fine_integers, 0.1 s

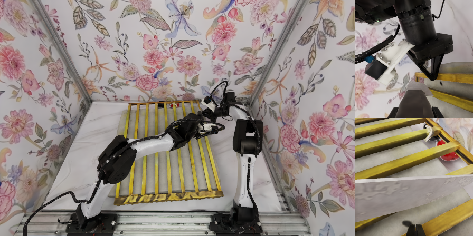R 558 -199 98, 31 81 -49, 93 -36 0, 0. L 439 -169 188, 82 -48 -31, -38 -4 -92, 33. Camera -126 -41 842, 66 -1 -75, 0 -100 1
55759,-19947,9799,-19013,-13113,-11106,0,43919,-16852,18823,-13237,17901,-14752,3294

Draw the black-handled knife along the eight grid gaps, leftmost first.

55542,-20108,8063,-19653,-13178,-10544,0,43814,-16936,17790,-13260,17886,-14809,0
